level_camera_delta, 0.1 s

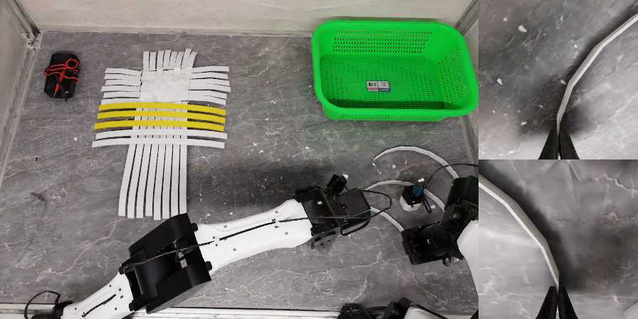R 380 839 164, 0 100 6, 98 -1 20, 1. L 158 841 205, 12 98 19, 84 0 -54, 1. Camera 859, 1 92 40, 100 -1 0

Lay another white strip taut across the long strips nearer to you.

R500500500500500500499 L498500500501500500499
